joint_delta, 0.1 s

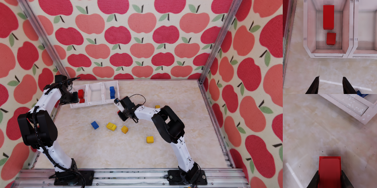R joints 43 124 84 -11 -4 -4, 389 77 30, 41 48 -78, 75 -66 -1, 31. L joints 12 104 88 -50 0 1, 430 390 133, 39 8 -92, 16 -99 -1, 41. Camera -132 -66 873, 64 1 -77, 0 -100 -1

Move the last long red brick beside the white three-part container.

R502517489538509505484 L500500500500500500499
